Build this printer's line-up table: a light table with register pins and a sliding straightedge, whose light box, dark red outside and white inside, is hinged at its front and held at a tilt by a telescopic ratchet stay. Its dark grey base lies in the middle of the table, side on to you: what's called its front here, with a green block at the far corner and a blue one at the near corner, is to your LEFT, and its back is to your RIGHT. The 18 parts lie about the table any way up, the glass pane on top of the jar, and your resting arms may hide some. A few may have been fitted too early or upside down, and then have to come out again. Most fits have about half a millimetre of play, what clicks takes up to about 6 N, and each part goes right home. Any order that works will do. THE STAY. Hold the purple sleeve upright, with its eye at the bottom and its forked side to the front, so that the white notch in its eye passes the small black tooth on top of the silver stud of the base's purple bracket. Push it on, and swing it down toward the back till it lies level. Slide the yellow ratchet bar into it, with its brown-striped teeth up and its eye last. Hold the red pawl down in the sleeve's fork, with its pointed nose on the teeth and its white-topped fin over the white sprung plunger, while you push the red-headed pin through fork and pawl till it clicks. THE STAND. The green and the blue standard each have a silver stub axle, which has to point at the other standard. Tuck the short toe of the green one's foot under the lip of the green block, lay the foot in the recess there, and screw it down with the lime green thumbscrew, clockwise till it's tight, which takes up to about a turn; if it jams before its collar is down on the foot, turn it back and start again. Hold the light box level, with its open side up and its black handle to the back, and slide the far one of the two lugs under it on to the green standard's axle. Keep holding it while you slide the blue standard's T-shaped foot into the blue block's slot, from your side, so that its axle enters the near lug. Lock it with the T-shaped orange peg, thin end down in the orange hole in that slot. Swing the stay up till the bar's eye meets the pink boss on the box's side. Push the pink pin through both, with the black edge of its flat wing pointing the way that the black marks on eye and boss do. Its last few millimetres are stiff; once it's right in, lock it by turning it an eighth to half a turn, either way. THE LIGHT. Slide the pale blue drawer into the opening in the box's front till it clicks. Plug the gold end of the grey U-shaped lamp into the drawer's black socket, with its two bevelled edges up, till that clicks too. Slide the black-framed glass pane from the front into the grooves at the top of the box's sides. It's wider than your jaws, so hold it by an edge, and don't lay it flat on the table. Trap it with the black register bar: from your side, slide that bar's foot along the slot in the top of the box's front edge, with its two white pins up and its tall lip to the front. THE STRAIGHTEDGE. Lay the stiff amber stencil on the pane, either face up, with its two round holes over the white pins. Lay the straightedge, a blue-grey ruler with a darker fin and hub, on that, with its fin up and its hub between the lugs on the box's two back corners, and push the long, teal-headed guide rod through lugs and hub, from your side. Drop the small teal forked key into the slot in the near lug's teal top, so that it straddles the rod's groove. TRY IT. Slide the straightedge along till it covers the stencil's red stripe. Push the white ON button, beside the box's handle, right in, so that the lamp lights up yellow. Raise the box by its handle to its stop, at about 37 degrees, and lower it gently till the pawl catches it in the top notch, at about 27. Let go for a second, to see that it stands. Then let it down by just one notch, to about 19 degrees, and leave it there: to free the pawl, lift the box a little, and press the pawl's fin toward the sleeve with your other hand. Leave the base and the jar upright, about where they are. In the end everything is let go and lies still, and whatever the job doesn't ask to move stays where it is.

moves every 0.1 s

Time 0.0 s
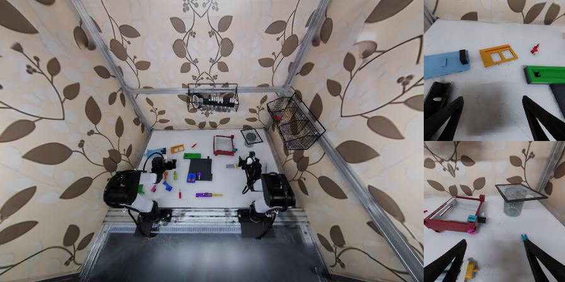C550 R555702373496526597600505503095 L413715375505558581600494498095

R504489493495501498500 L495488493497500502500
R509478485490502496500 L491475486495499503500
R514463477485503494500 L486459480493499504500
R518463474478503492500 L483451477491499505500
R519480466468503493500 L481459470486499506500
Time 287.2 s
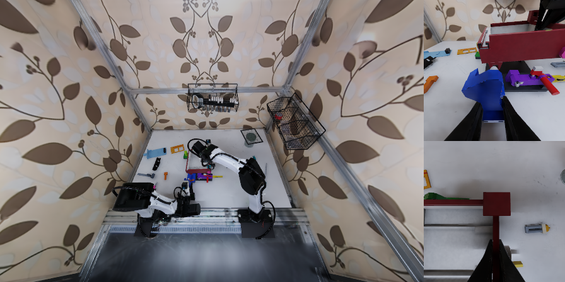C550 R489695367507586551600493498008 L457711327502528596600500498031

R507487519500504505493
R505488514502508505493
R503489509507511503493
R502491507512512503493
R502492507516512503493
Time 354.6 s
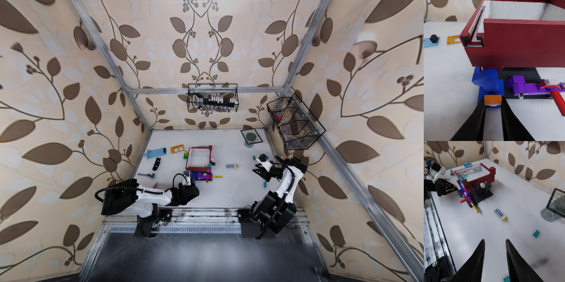C550 R557675333435556551562500578034 L458711336503551586600498498024

L499501505
L501501505
L501501503
L501501501
hold
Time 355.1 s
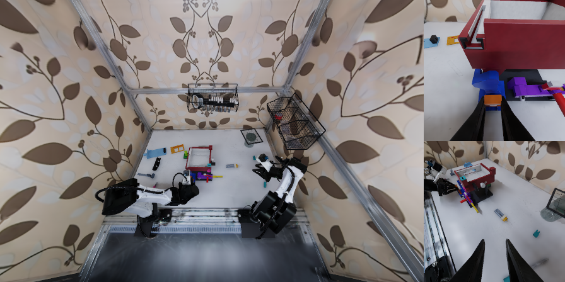C550 R557675333435556551562500578034 L458712337503551586600498497024

hold
L500502501
L500503501
L500504501
L500504501
L500504501
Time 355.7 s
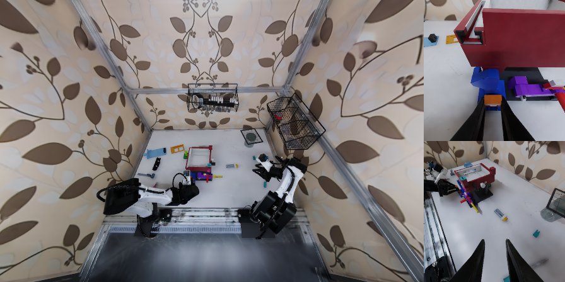C550 R557675333435556551562500578034 L458713337503551586600498497024

L500504501
L500503501
hold
hold
hold
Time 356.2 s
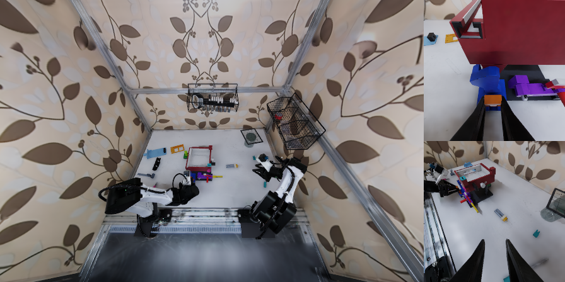C550 R557675333435556551562500578034 L457714337503552586600498497024

hold
L500502500500500501490
L500504500
L499506499
L499507499499500501490
L499506499
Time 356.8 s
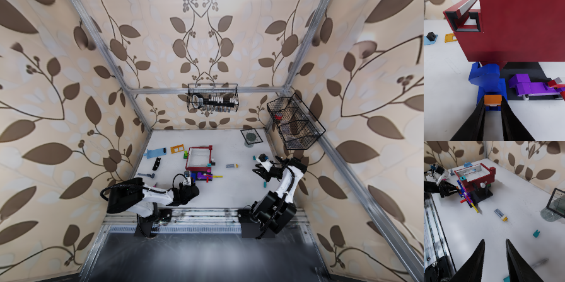C550 R557675333435556551562500578034 L457715337503551586600499497024

L499504499
L499504499
L499505499
L499505499
L499505499
L499504499
L499504499
L499502500500500500528
L499500500500500500528
L499500500500500501522
hold
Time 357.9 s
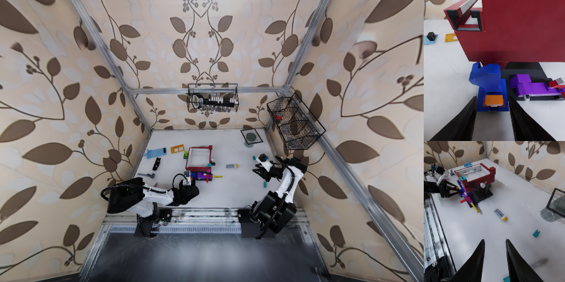C550 R557675333435556551562500578034 L457715338503551586600499497050

L500498497
L500496494
L499495491
L499492489
L500488488
L499486489
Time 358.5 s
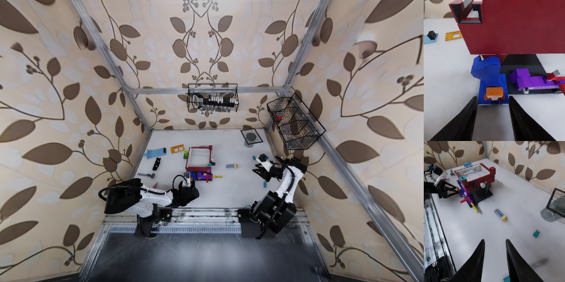C550 R557675333435556551562500578034 L457715334503553585600500496050

L498485490
L495485491501498502500
L493484492500497504500
L492483493499497505500
L488482495498497507500
